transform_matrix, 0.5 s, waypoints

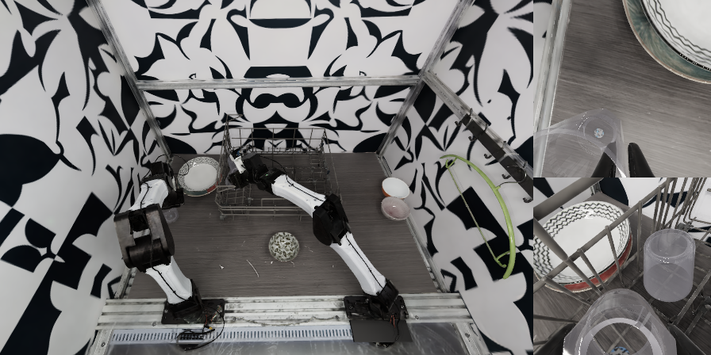R 497 183 132, 56 59 -58, 67 -73 -10, 68. L 378 437 91, 28 16 -95, 25 -96 -8, 9. Camera -129 63 888, 63 -1 -78, -2 -100 0
right matrix: 0.480 0.674 0.561 0.497 0.334 -0.732 0.594 0.183 0.811 -0.097 -0.577 0.132; gripper: 0.068
left matrix: 0.927 0.248 0.281 0.378 0.211 -0.965 0.155 0.437 0.310 -0.085 -0.947 0.091; gripper: 0.009

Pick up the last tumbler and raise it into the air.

right matrix: 0.483 0.665 0.570 0.497 0.328 -0.740 0.587 0.183 0.812 -0.096 -0.576 0.135; gripper: 0.027
left matrix: 0.913 0.251 0.321 0.381 0.204 -0.963 0.174 0.438 0.352 -0.093 -0.931 0.135; gripper: 0.000
